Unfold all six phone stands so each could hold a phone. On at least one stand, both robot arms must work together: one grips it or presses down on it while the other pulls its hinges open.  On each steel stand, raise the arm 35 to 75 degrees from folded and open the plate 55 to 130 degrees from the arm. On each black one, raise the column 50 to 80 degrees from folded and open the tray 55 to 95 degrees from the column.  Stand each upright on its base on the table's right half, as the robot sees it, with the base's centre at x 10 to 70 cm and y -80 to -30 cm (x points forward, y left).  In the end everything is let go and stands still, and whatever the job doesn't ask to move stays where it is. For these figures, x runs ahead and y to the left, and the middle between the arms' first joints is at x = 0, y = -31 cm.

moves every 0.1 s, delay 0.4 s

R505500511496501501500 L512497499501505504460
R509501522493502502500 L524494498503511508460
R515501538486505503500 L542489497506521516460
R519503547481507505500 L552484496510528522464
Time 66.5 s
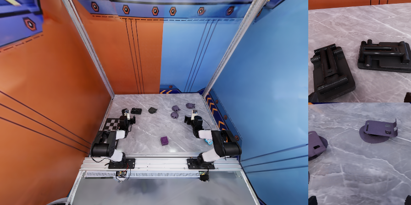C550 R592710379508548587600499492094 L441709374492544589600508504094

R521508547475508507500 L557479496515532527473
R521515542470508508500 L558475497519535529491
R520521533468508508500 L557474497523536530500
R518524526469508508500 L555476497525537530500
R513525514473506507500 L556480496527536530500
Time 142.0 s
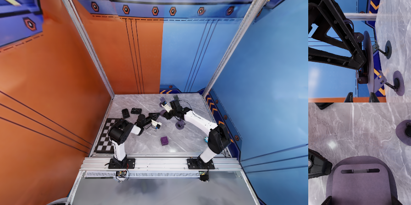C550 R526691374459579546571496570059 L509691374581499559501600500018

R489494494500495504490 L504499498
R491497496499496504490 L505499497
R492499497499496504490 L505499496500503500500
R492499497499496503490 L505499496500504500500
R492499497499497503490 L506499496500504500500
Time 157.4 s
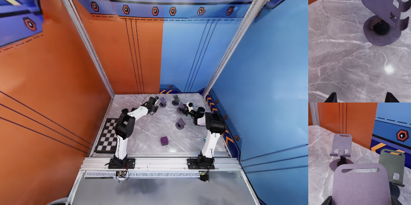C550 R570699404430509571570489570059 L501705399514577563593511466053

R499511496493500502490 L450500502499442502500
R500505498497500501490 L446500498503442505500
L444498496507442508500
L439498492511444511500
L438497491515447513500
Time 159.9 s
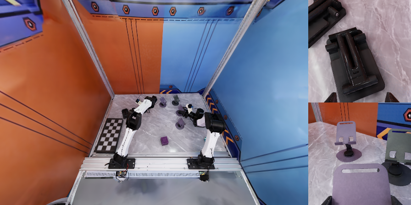C550 R569707401430515569570502571059 L468712400437573525541505591053

L501498500
R500500500500500500524 L494499501500497499500
R500500500500500500524 L488501503500495499500
R500500500500500500518 L475505505499488499500
L465510507499482499500
R511497489 L462521506498483499500
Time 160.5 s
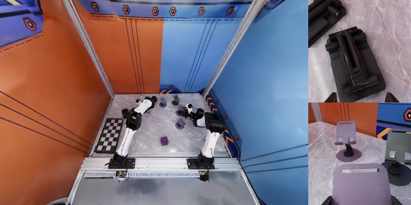C550 R569707401430515569570502571064 L468713400437573525541505591053

R522491478 L464531499495487500500
R530485470 L475529494494492500500
R530475470 L486526496496496499500
R515478480502497499500 L495521499497498499500
R502488487500496499500 L500517499
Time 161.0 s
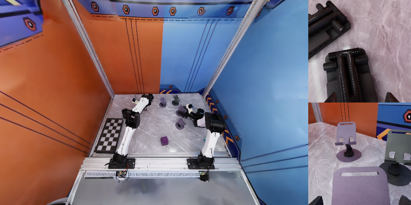C550 R572708398430516570571503570082 L456714405434573517526501597053

R495498493498497500500 L501511501
R494500495498497500500 L501510501
R495498496 L501510501
R495497497 L500510500
R496496498 L500509499
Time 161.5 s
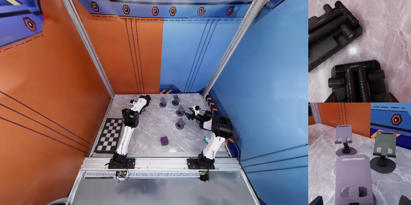C550 R582702392431514571572502570082 L453718404433573513524504597053

R496496499 L500506499
R497498499 L499503500
hold
hold
hold
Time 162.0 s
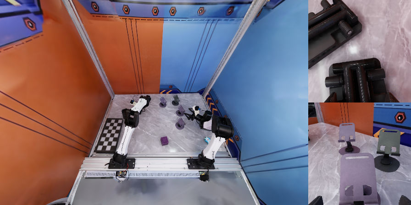C550 R581701391430515570571502571082 L453720404434574512523505597053

hold
hold
L500500499500500500460
L500500499500500500460
L500500499500500500478
L501500499500501500488
